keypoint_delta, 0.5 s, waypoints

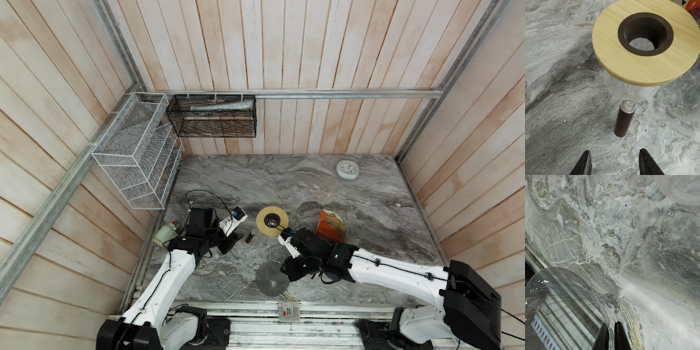R 45 785 233, -59 80 10, 74 49 47, 6. L -111 751 347, 54 70 47, 62 4 -78, 37. Camera 892, -2 78 62, 100 3 0

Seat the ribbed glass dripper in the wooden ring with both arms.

R510380540503497533498493523 L500418508498494511483524477
